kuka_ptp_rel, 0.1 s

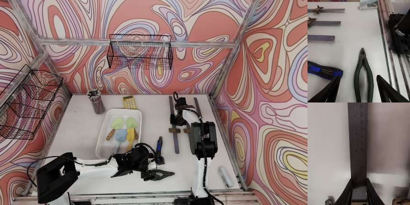R joints 3 125 93 -42 -8 6, 473 -254 32, 25 16 -95, -2 -99 -17, 27. L joints -62 104 54 6 18 17, 169 -124 75, 5 -75 -66, -100 -6 -1, 76. Camera -77 -74 910, 64 -4 -76, -3 -100 3

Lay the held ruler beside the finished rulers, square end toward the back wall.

R: PTP_REL {A1 0.05, A2 -0.04, A3 0.00, A4 0.00, A5 0.01, A6 0.05}
R: GRIP(0.0)
L: PTP_REL {A1 0.00, A2 -0.11, A3 -0.10, A4 0.01, A5 -0.10, A6 0.08}
L: GRIP(76.7)
